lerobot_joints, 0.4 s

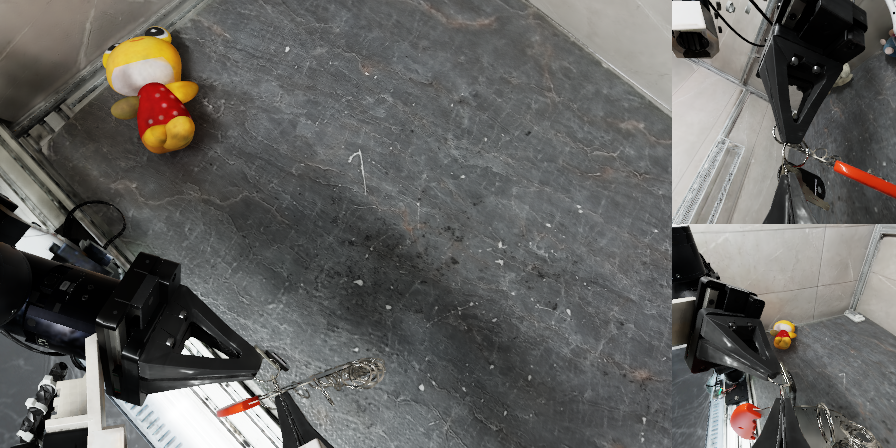R joints 71 49 55 -20 -2 1, 102 -1 348, 29 93 -24, 95 -31 -3, 1. L joints -80 33 41 -12 -18 58, 100 53 342, 47 -88 -8, -49 -19 -85, 2. Camera 145 -2 750, 19 18 -97, 70 -71 0
{"right_j1.pos": 70.8, "right_j2.pos": 49.4, "right_j3.pos": 54.6, "right_j4.pos": -19.5, "right_j5.pos": -1.6, "right_j6.pos": 1.2, "right_grip.pos": 1, "left_j1.pos": -79.9, "left_j2.pos": 32.5, "left_j3.pos": 40.6, "left_j4.pos": -11.8, "left_j5.pos": -18.0, "left_j6.pos": 58.0, "left_grip.pos": 2}

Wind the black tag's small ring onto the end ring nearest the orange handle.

{"right_j1.pos": 70.4, "right_j2.pos": 49.2, "right_j3.pos": 54.6, "right_j4.pos": -19.1, "right_j5.pos": -2.0, "right_j6.pos": 1.1, "right_grip.pos": 0, "left_j1.pos": -80.3, "left_j2.pos": 35.1, "left_j3.pos": 41.3, "left_j4.pos": -9.5, "left_j5.pos": -19.7, "left_j6.pos": 58.3, "left_grip.pos": 0}
